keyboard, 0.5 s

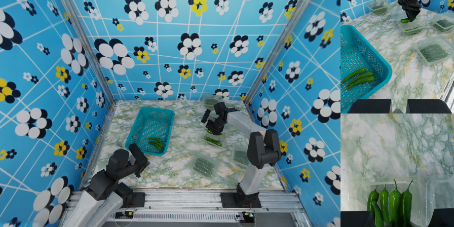R 298 800 500, -21 95 23, 47 -11 88, 25. L -119 701 255, 66 52 54, 63 1 -77, 0. Camera 875, -1 77 64, 100 1 0

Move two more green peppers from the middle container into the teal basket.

R> a65 r31 w11 i2 e1 j6 x6
